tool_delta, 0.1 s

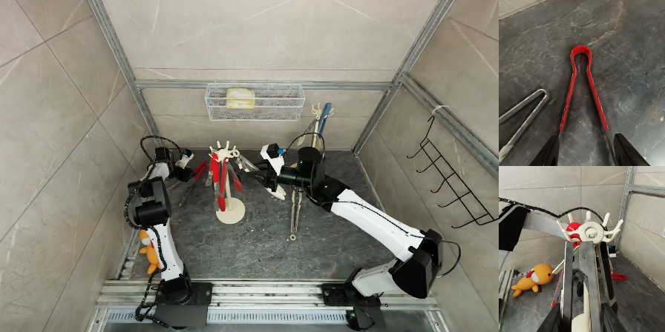R 15 511 412, -93 15 33, 33 0 94, 35. L -303 818 638, 33 78 54, 86 -2 -50, 49. Camera 885, 1 77 64, 100 -1 0

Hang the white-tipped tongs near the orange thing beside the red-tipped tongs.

R498501502500500500465 L500500500500500500501
